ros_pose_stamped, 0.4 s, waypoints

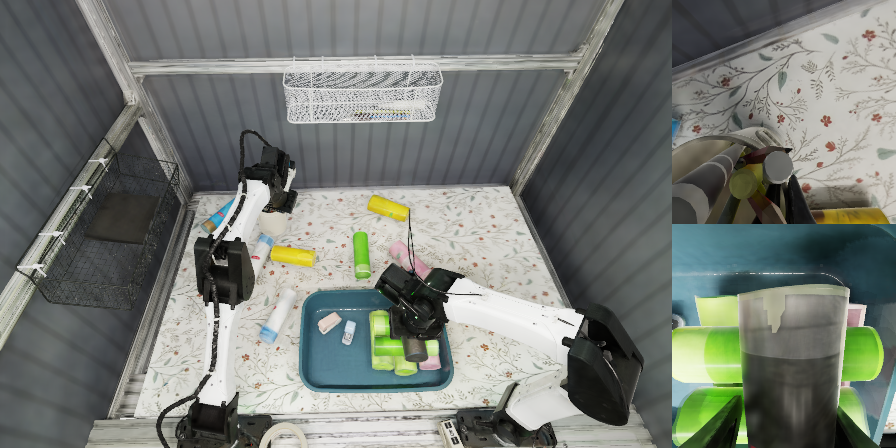R 193 -114 101, 14 0 -99, -2 -100 0, 62. L 580 207 124, 46 -7 -88, -31 -95 -9, 5. Camera -123 50 893, 63 0 -78, -2 -100 -2
right_pose: {position: {x: 0.1931, y: -0.1140, z: 0.1014}, orientation: {x: -0.997, y: 0.008, z: -0.071, w: 0.002}}
right_gripper: {position: 0.0616}
left_pose: {position: {x: 0.5800, y: 0.2071, z: 0.1239}, orientation: {x: -0.957, y: 0.162, z: -0.242, w: 0.004}}
left_gripper: {position: 0.0051}

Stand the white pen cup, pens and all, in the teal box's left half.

right_pose: {position: {x: 0.1942, y: -0.1157, z: 0.1363}, orientation: {x: -0.997, y: 0.008, z: -0.077, w: 0.003}}
right_gripper: {position: 0.0617}
left_pose: {position: {x: 0.5614, y: 0.1517, z: 0.1826}, orientation: {x: -0.950, y: 0.156, z: -0.269, w: -0.017}}
left_gripper: {position: 0.0000}
